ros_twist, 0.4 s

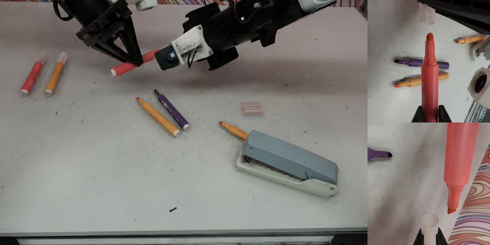R 373 -20 84, 57 48 -67, 51 43 75, 14. L 311 76 101, -20 -60 -78, -63 -54 57, 14. Camera -142 9 411, 70 -4 -71, -2 -100 3

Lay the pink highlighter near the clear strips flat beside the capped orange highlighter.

right_twist: {linear: {x: 0.002, y: 0.001, z: -0.003}, angular: {x: 0.00, y: -0.01, z: 0.01}}
right_gripper: {position: 0.000}
left_twist: {linear: {x: 0.000, y: 0.002, z: -0.005}, angular: {x: 0.01, y: 0.02, z: -0.01}}
left_gripper: {position: 0.000}
